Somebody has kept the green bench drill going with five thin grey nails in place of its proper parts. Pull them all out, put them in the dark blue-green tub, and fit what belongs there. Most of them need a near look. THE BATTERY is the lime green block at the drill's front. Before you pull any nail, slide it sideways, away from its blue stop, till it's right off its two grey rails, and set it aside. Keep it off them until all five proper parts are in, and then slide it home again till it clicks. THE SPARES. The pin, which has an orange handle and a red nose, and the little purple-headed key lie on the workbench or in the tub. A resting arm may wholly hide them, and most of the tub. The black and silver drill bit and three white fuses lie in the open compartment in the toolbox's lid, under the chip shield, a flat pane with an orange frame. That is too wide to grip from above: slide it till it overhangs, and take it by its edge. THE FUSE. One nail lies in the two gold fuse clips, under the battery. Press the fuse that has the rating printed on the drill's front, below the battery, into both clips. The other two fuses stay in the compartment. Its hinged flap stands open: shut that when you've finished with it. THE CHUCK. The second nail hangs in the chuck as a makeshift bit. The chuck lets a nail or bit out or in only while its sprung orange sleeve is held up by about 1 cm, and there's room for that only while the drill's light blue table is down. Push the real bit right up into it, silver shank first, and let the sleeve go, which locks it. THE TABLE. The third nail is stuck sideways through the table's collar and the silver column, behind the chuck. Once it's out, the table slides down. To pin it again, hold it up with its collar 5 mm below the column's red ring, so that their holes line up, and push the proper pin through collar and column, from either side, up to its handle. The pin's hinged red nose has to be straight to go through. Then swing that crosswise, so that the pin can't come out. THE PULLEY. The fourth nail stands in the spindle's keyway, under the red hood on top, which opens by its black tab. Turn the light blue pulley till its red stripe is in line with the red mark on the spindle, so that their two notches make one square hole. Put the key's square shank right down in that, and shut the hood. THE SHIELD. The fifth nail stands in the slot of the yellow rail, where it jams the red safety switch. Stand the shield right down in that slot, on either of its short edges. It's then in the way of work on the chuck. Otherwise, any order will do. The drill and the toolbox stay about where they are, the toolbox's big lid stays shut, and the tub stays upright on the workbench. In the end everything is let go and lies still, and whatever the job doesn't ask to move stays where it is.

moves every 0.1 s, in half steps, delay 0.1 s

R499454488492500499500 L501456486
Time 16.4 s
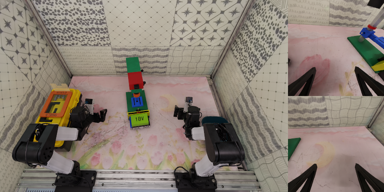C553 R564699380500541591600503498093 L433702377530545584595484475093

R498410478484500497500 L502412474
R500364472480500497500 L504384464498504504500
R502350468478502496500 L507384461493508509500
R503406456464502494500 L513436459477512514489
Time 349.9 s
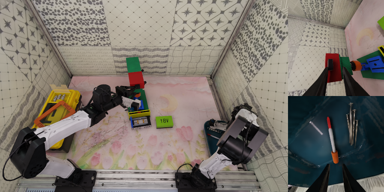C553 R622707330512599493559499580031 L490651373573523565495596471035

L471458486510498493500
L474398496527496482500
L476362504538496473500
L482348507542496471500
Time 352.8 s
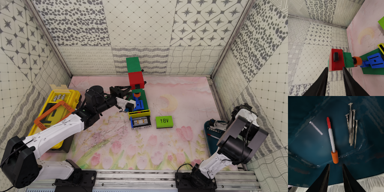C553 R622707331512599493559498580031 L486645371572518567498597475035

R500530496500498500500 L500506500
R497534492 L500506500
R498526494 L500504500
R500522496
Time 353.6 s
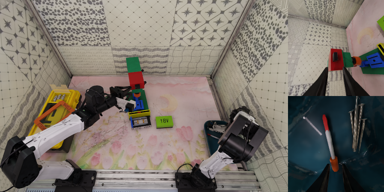C553 R623713330513599494559498581031 L486645370572519566498597475035

R498520494
R498514494
R498510496
R498506496
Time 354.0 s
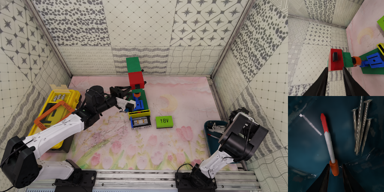C553 R623715330512599494559497581031 L486645370572519566498597475035

R498506494
R498506494
R498506494
R498506494498500500469
R498504496498500500469
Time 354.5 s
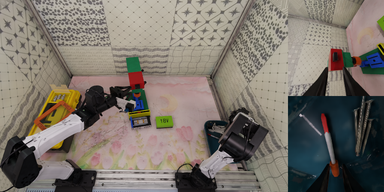C553 R623716330512599494559498581016 L486645371572519566498597475035

R498502498500500500485
R498502498500500500485
R498502498500500500485
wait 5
R494482500 L481500481494500498500
R490462505498498500490 L459500463486500497500
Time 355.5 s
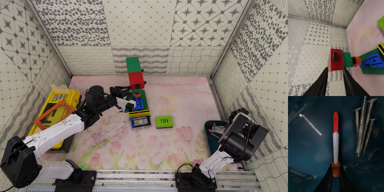C553 R623716330512599494559498581016 L486646370572520566498597474035

R488440505 L455506461472500496500
R490416505 L459514465459502493500
R499392510 L476532472449504491500
R501382508504500494490 L484538477445504492500
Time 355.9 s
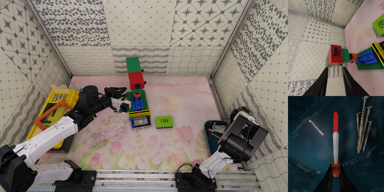C553 R622709330511599493558499581016 L479645367571527565500593462035

R498400502 L488528477453504491500
R484404499500498498490 L488528477453504491500
R472402498502496500490 L486532477449504489500
R474418500 L491528481457504491500
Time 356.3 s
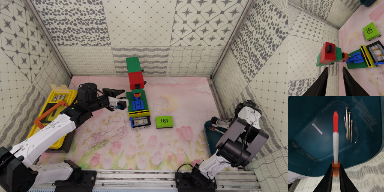C553 R622697331512599494557498582016 L477648365572537559503583445035

R454430505512490495490 L493528480457504491495
R431448511516484493490 L493528478457504491495
R421458513520482493490 L491524481457504493500
R415462516524482492490 L491522481457504491500
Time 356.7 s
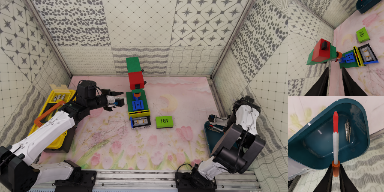C553 R613690331515599500549492587016 L475651364573545552505572431031

R419466520526482492490 L492522476455504491500
R419470524528482492490 L492526474455504491500
R418470528529480490490 L490526475455504491500
R418470528529482490490 L490524475455504491500
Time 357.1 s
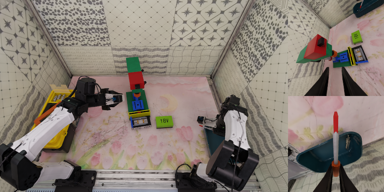C553 R599688332518598511537483591016 L474653363574551544507559420031

R424468529529484490490 L490522475455504491500
R426468527531484490490 L492522472455504489500
R426468527531486490490 L492522470453504489500
R428468525531486490490 L492522470455504489500
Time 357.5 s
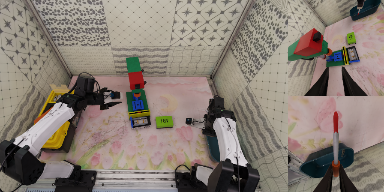C553 R585686335519595525522471593016 L472656362575556535509544411031

R428466527531488490490 L492520472455504489500
R428466529533488490490 L492518470453504489500
R428466529534488492490 L492518470453504489500
R428464529536490492490 L492518468453504487500
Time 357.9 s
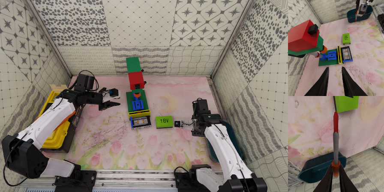C553 R571684337518591538507461592016 L470658361576560525510527404031

R428460531536490492490 L492518466453504487500
R430460531536490494490 L492516468453504487500
R428460533538492495490 L492514468453504487500
R426460533538490495490 L492512468453502487500
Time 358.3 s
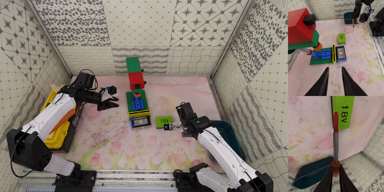C553 R558682340516585550493451587016 L468661360578561514511509401031

R424460533538490495490 L492512466455502487500
R424460535536490498490 L492510466453502487500
R422458535538490497490 L492510466453502487500
R422456537538488499490 L492508468453502487500
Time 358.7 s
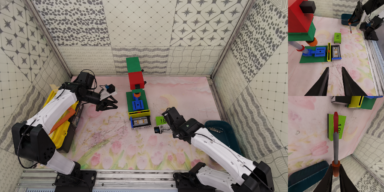C553 R545681342513578561479442579016 L466664359579561504511491401031

R416452538540486499490 L492508466453502485500
R412448538540486501490 L492508466453504485500
R412446538538486501490 L492506466455504485500
R408442538538484503490 L494504466455502485500
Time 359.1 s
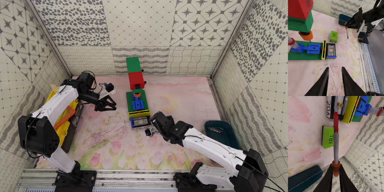C553 R532681344509571570467436569016 L464667358580559493511473404031

R405434541540482505490 L492502464453502485500
R401430541541482507490 L492500466455502485500
R396428539541482507490 L496494470465500486500
R394428539541480507490 L500490472475500488500
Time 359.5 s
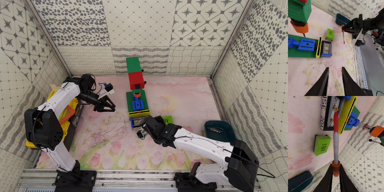C553 R520680347503563578456431557016 L463669356582555483511457410031

R402428537539482507490 L502484474483500487500
R404428539533488510490 L502484478485500489500
R402428539529492512490 L503486482485500489500
R402430539525496514490 L503486484487498489500
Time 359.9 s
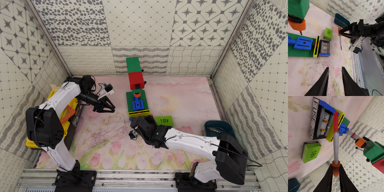C553 R507678351496555584448427545016 L463668354582554481510455411031

R412438534521500515490 L501490488489498491500
R436442526517502515490 L501494492492500495500
R459446519515504515490 L513506489494500496500
R477448512513504513490 L521514491
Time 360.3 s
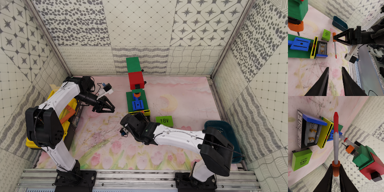C553 R498677354494552585448426542016 L463666353585549480508451413031

R483450511513504513490 L527520490
R481452509511504513490 L526514494
R483454509511504513490 L524508496
R483454509511504513490 L522504498
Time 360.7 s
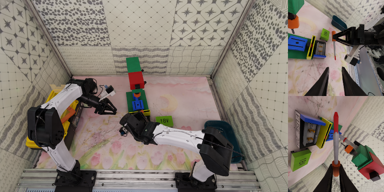C553 R497675355494551586449425541016 L466670352585548478508448415031

R486464507509504511490 L522504496
R492476505507502508490 L522502495506500502500
R496486502504502506490 L522500495508500501500
R498492502 L518496495508500501500
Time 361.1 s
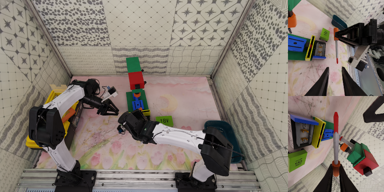C553 R496671355493548588451422539016 L468672352585549478508447415031

R498494500 L514494495508500501500
R498496500 L510492497508500501500
L506490496506500502500
L506490496506500502500
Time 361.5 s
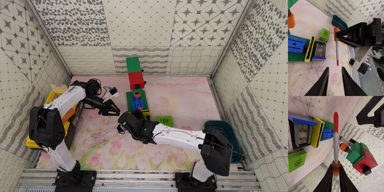C553 R495671355493547588452421539016 L469672352585549478508448415031

L506490496506500502500
L506490496506500502500
L504492496506500502500
L502498498
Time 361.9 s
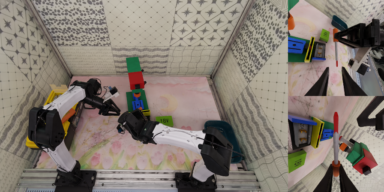C553 R495671355493547588453421539016 L470671351585549479508449414031

hold
L498506500
L498506500
L498504500
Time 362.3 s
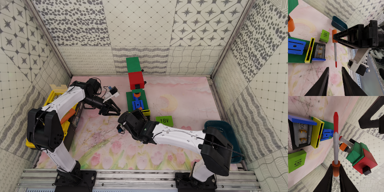C553 R495671355493547588453421539016 L470671351585549480508450414031

L498504500
hold
hold
hold
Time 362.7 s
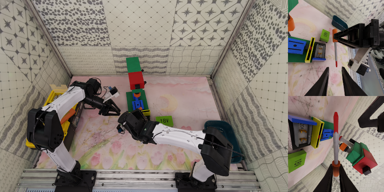C553 R495671355493547588453421539016 L470671351584550480509450414031

hold
hold
L516506495498498500494
L530512492496494502494
L537516489498492502500
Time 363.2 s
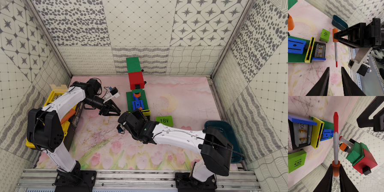C553 R495671355493547588453421539016 L472673350584550479509449415026

L538512497500492500500
L525506508502492500500
L521506515504494500500
L519506513504494500500
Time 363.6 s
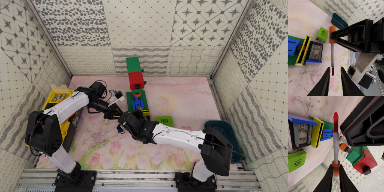C553 R495671355493547588453421539016 L476675348584551480511447416026

L519508509
L515502507
L513500509
L513500507
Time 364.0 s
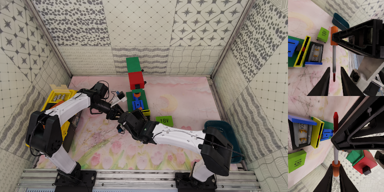C553 R495671355493547588453421539016 L479676348584551481513447416026

L516504505
L516504503
L512500505
L507498510
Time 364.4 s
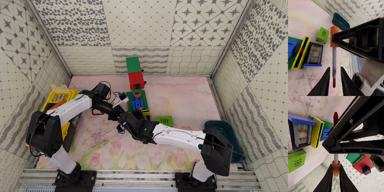C553 R495671355493547588453421538016 L481678347584551480513447416026

L503494510
L503494508
L500494506
L500494506
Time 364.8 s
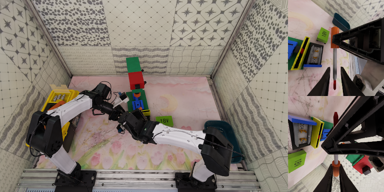C553 R495671355493547588453421538016 L481678348584551481513447416026

L500496506502500498474
L500498504502500498474
L500498504502500498492
L500498502500500498494
